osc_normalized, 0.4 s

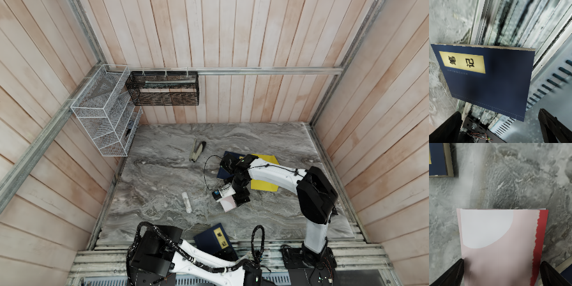R 238 -25 56, -7 16 -98, 92 39 -1, 84. L -28 28 71, 35 17 -92, -84 -38 -39, 87. Camera -126 63 876, 64 -1 -77, -2 -100 -1

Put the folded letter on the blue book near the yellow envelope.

[0.266, -0.016, 0.023, 0.001, -0.009, -0.244, -0.77, 0.000, 0.000, 0.000, 0.000, 0.000, 0.000, -0.89]
